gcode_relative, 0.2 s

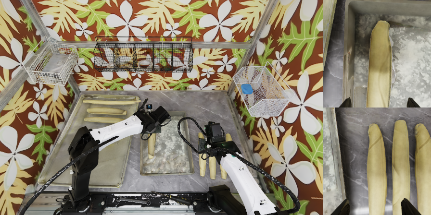R 238 -285 131, 48 -6 -87, -12 -99 0, 54. L 349 1 125, 51 5 -86, 9 -100 0, 61. Camera -118 -57 881, 63 0 -78, 0 -100 0

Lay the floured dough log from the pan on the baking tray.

T1 G91 G1 X-0.2 Y0.3 Z0.2 A-0.2 B0.0 C-0.4 S52.6
T2 G91 G1 X0.7 Y0.2 Z0.4 A-0.2 B0.0 C-0.2 S62.2
